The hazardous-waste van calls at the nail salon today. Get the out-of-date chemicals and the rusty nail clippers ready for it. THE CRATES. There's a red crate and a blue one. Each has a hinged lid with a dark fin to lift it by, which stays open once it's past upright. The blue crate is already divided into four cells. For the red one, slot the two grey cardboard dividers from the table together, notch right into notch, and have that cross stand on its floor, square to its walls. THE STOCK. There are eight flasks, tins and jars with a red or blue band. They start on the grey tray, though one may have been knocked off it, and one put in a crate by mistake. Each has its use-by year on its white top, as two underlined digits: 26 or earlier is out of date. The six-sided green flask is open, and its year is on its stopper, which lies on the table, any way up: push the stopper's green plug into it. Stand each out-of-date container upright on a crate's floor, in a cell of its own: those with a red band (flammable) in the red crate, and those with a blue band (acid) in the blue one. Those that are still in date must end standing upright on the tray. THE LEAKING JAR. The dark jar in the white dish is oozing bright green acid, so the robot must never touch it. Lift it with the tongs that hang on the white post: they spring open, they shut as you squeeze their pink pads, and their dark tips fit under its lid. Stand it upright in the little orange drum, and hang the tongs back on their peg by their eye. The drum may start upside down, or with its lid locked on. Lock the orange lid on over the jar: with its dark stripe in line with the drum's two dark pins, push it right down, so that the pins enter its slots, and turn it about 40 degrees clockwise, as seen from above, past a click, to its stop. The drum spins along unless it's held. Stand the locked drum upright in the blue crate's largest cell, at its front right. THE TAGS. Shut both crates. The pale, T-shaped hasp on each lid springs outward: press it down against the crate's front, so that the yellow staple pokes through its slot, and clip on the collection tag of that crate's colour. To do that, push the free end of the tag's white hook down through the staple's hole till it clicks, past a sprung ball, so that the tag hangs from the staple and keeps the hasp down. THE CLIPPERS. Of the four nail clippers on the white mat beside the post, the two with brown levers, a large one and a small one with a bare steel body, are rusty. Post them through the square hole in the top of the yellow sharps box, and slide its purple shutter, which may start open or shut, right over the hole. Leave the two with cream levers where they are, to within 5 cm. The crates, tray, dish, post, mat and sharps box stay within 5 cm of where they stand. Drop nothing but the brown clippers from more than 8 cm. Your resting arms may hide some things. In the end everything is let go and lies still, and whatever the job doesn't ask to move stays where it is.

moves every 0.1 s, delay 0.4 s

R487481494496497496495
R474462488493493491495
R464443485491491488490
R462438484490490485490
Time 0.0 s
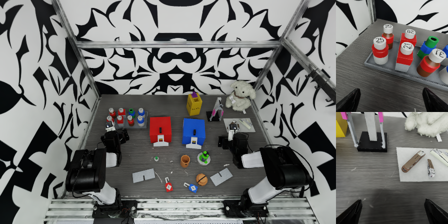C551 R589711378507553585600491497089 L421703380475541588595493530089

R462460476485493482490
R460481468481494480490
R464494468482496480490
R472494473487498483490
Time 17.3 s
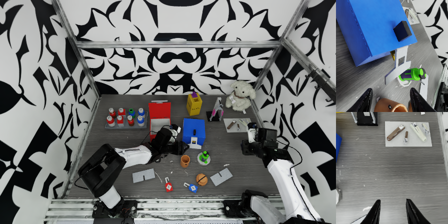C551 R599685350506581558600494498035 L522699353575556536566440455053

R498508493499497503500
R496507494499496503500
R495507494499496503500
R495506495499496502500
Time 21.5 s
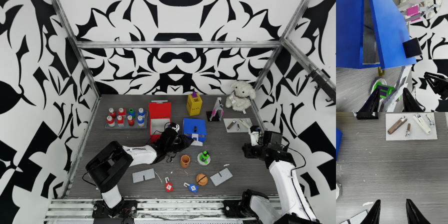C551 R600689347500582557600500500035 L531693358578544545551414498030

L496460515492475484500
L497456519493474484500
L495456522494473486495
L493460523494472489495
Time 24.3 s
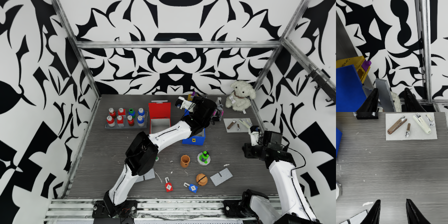C551 R600689347500582557600500500035 L534652404495515599524404516039

L496489480
L496488480
L495489482
L495490483
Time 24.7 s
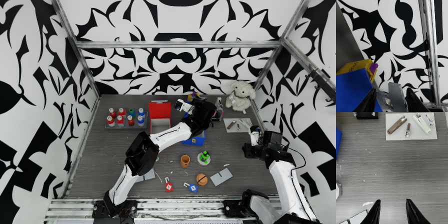C551 R600689347500582557600500500035 L533656403491517598528406519042

L495491483
L495491485
L495492488
L495492490
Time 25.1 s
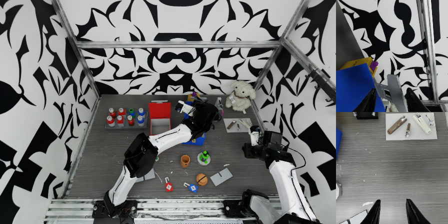C551 R600689347500583557600500500035 L533655399491517598528406519042

L495492491
L495493491
L495492491
L496492493
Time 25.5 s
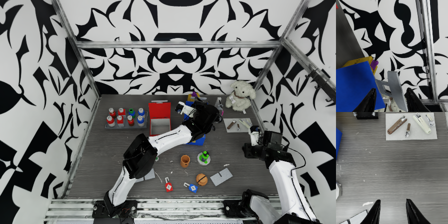C551 R600689347500583557600500500035 L533654398491517598528406519042

L497494495
L499500498
L500504500
L501505501
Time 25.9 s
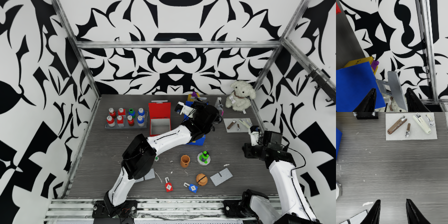C551 R600689347500583557600500500035 L532653396491518598528406519042

L501504501
L501503501
L501503501
L501503501
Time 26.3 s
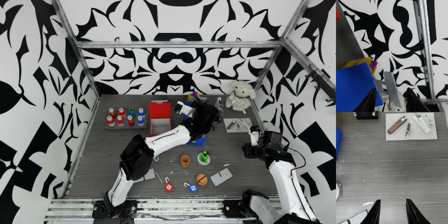C551 R600689347500583557600500500035 L532651395491517598528406519042

L501503501
L501502501
L501502501
R496504495496507502537 L494508493499507505530
R492509490492514505537 L486514485498513511530
R489513485488520507521 L480515479498518514515
R490515482486524509500 L480498479500521512500
R492515481486527509500 L483488481502522510500
R493513481486528508500 L483490482502523511500
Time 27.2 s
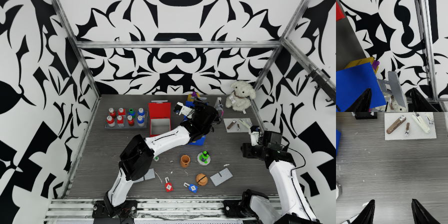C551 R600689347501583555600500498061 L530656394492520598532408521064

R492511482487528508500 L483497482501523512500
R493510483487529508500 L484502481500524514500
R492508484487529508500 L485503480500525514500
R492507484487529508500 L485503479500525514500
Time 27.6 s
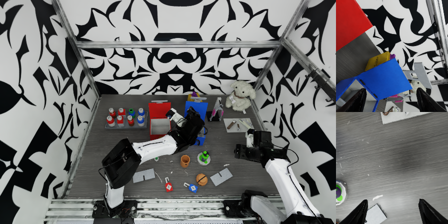C551 R595694342503590543598507480072 L523664384507526596551416519072

R491507484487528507500 L485504478500525515500
R490507483487528507500 L486506477500525515500
R489507483487527507500 L485509476499525516500
R489508482487527507500 L483512475498525517500
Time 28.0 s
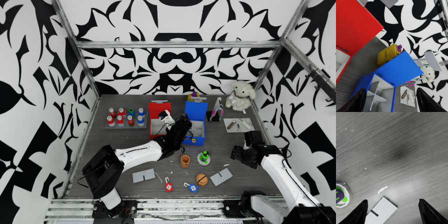C551 R591700336504596528589509456072 L514668377522532592566426510072

R487508482487527508500 L483514475498526518500
R486508482487527509500 L482516474498526518500
R485509481486526509500 L482518472497526518500
R484510479485526509500 L482519471497526518500
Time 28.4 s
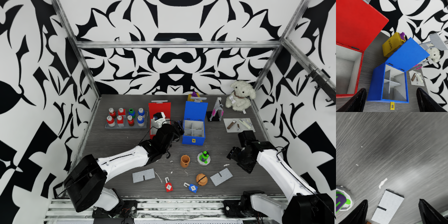C551 R587704331503599514575507435072 L507672370536539585577436496072

R488507483488519507500 L482519470497526518500
R492504486491512504500 L481519469497527518500
R496501488494507502500 L481520469497527518500
R498501489494504501500 L480521468496527518500
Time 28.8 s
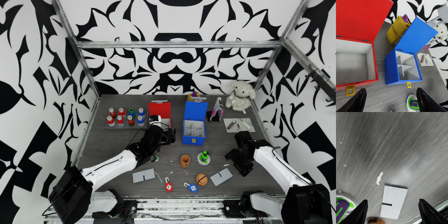C551 R584707328497600503557504418072 L499677363545549575585450482072

R499501489495502501500 L480521467496527518500
R500501489495501500500 L479522466496527518500
R500501491496501500500 L479521466496527518500
R500501493497500500500 L478522466496527517500
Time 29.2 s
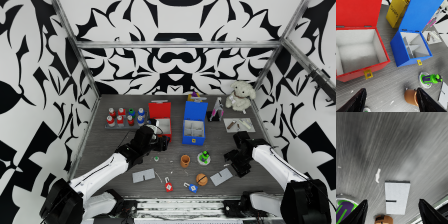C551 R581708327492600500546503411072 L491683355550560563586464465072

R500501496 L477521466495527517500
R500500498 L477520466496526516500
L477518466496526516500
L477517466496526516500
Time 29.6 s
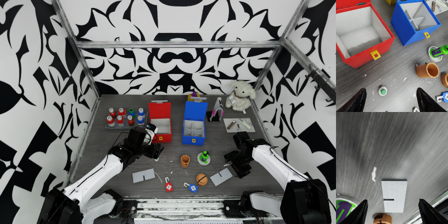C551 R581708325492600497545501411072 L483689347550572548582478448072

L476517467495526516500
L476517467495526515500
L475517467495526515500
L475518467495525516500
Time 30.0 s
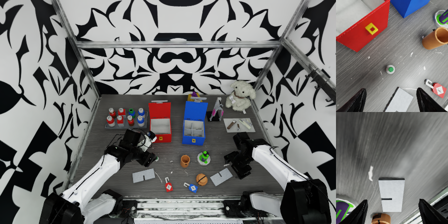C551 R581708324492600495545499410072 L475696338545583534572489432072

L481513475496519511500
L481512477496517511500
L482510480497515510500
L482511480497514510500
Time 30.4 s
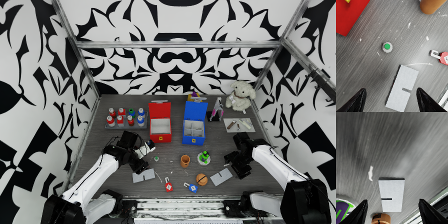C551 R581708324492600495545499410072 L467701330537591521556496417072

L486508484497510507500
L488506486498509506500
L489505488498508505500
L490505488498507505500
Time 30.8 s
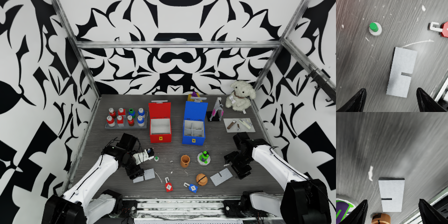C551 R581708324492600495545499410072 L462705324529595513542499409072

L491505489497506504500
L491504489497506504500
L491504489497506504500
L491504489497505504500
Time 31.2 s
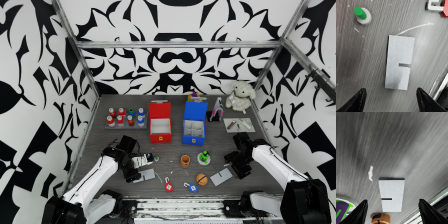C551 R581708324492600495545499411072 L458707321523597510533501406072

L493503490497504503500
L495502492497502502500
L497500493
L498500494
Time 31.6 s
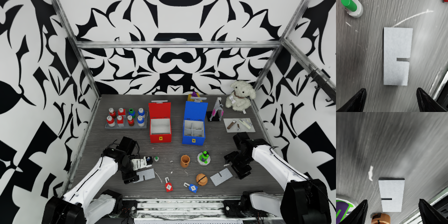C551 R581708324492600495545499411072 L456709319519598508528502404072

L499500494
L499500494
L499500495
L500500496
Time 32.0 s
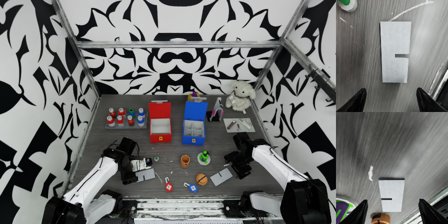C551 R581708324492600495545499411072 L455709319517598507525503403072

L501499498
L502500499
L502500499
hold
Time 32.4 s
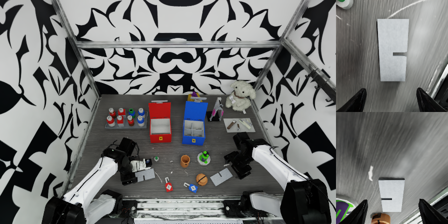C551 R581708324492600495545499411072 L454709317516599505525501403072

hold
hold
hold
hold
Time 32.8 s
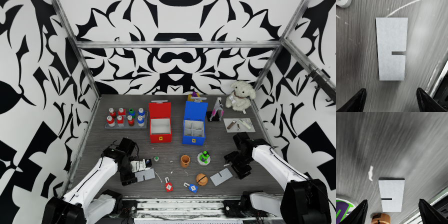C551 R581708324492600495545499411072 L454709317516599505525501403072

hold
R498509500 L501508501
R495516499 L502515502
R494521498 L502519503
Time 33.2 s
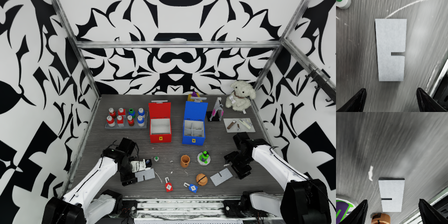C551 R581708324492600495545499411072 L455709317517598505525500403072

R495520499 L503517506
R497513501 L504511508
R498511502 L504509508503500499500
R499511501 L504508507
R499512499 L504510505
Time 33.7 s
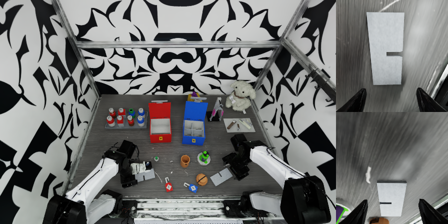C551 R579712323492600494547498412072 L454714315516599502525498403072

R499512498 L504510505
R499512499 L505510505
R500511499 L505508505
R500508499 L504505504
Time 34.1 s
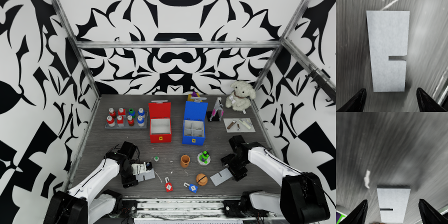C551 R579715323492600495547499412072 L454717316516599503525499403072

R500505499 L503503504
R500503498 L502501504
R501503497 L502501503
R501503496 L502501502
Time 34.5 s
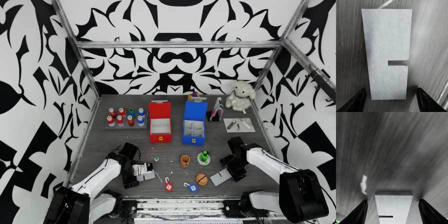C551 R578718323492600495547499412072 L455720316516599503525499403072

R501502497 L502501502
R500501498 L502501502
hold
hold
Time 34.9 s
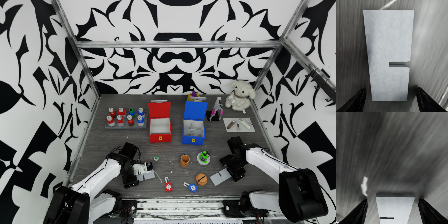C551 R578718324492600496546500411072 L455720317517598504525500403072

hold
hold
hold
R500501499500499500494 L499501500500500500494
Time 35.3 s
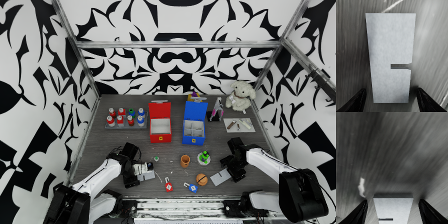C551 R578719323492600495545499411072 L456720317517598505525500403072

R500501500500499500494 L499501499500500500494
R501501499500499500489 L499501498499500500489
R501501499499499500489 L499501498499500500489
R501501499499500500489 L499501498499500501489
R501501500499500500489 L498501498500500501489
R501501500499500500489 L498501498500500501489
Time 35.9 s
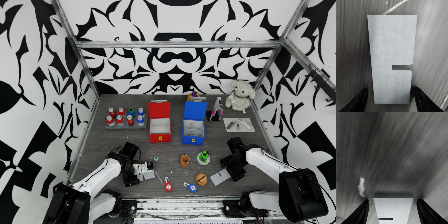C551 R578719323492600495545499411066 L456720318517598505525501403064

R501500500500500500489 L498501499500500501489
R500500499500499499489 L498500499500500501489
R500501499500499499494 L498500499500500501494
R501501500500500500494 L498500499500500501494
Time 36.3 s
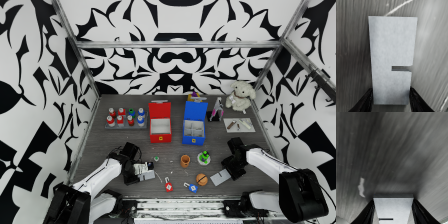C551 R578719323492600495545499411050 L456720318518598505525501403049

R501501500500500499494 L498501499500500501494
R501500500500500499504 L498500499500500501504
L498500499
L498501499
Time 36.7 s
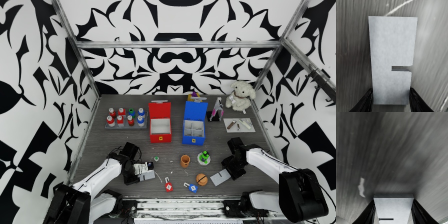C551 R578719323492600495545499411049 L456720318518598506525501403049

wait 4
R496480501502499502500 L498482500
R491459503505498504500 L497463502501501500500
R481447508511496510500 L496454507503502499500
R471443514516494515500 L498452515507503497500
R465451511516493519500 L496459514507503497500
R462456510515492520500 L496463513506504497500
R459458514517492521500 L497461515507505496500
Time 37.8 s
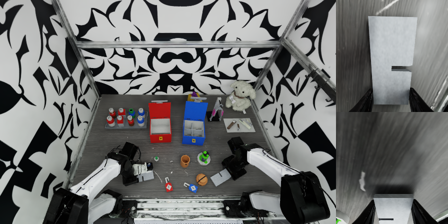C551 R577714323491600497546502411049 L455716317516599505525501403049

R456456520519492522500 L498460518509506495500
R453457526521493523500 L499459517510506495500
R452457531522494523500 L501460516510506494500
R462463528519496519500 L504468513508506494500
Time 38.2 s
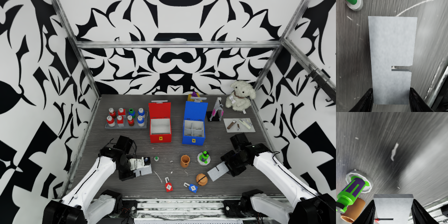C551 R570703326477597511551521417049 L453706320517598509524505403049

R461463528520496520500 L504468514508506494500
R459462528521495521500 L503466515508506494500
R465466523518495518500 L504469514508504494500
R464465524518495519500 L504467516508505494500
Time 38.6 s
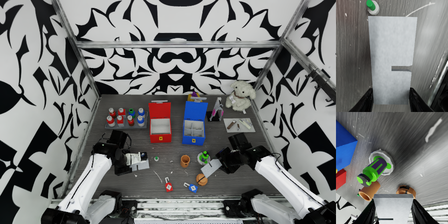C551 R559696330461590522552541425049 L450697324517597515521511403049

R461462526520495521500 L503467515508505494500
R466466522517495518500 L503469515508504494500
R463463523519494519500 L503467516509505494500
R460459526521494521500 L504466515508505494500
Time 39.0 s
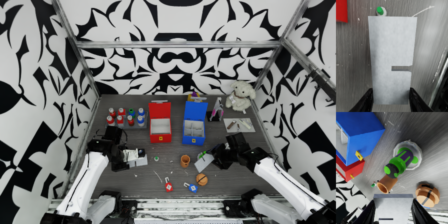C551 R550691336449580531549557434049 L448690326519597518518515403049

R465463521518494519500 L504470514508505494500
R463460522519494520500 L504467516509505494500
R460454525522493522500 L503466515509505493500
R466458520520494519500 L504469515508504494500
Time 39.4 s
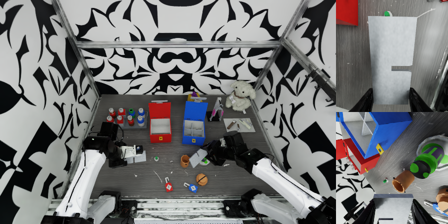C551 R541688341439570538544570443049 L447684329520596521516518403049

R464457521521493520500 L503466516509505494500
R461454523523493522500 L503465515509506494500
R460456523522492522500 L503460518511506493500
R464457521521493521500 L504457520512506493500
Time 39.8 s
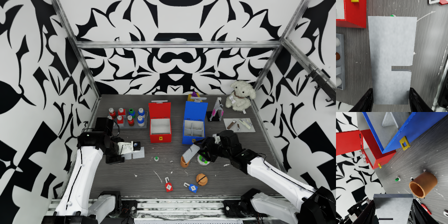C551 R532685346429557542537580453049 L446678332523594524514522403049

R468454519521494520500 L508458520513507493500
R468454518522494520500 L510458520513507493500
R468457517521493519500 L514460521514508493500
R469458517520493519500 L516460522515508493500
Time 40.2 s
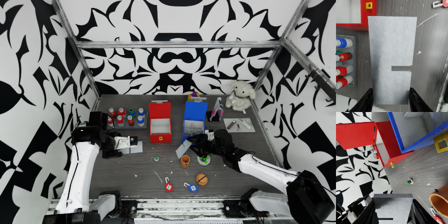C551 R523684352422544544529589464049 L444670335525592529512526404049

R470455517521493519500 L518461523516508493500
R468450518522493520500 L520461524517507493500
R467446518523493520500 L522460526518508494500
R468446517523493521500 L523458528519508494500
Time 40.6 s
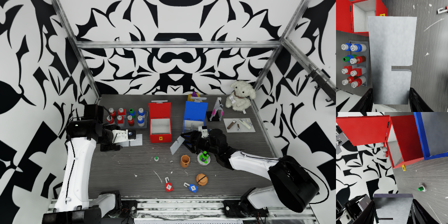C551 R515683357416532545521594474049 L445661340529589535509534406049

R477449511520495518500 L522457529519507493500
R486453506516496514500 L522457529519506492500
R492455501514496511500 L522458529519506492500
R494458501512497510500 L522458529519507492500
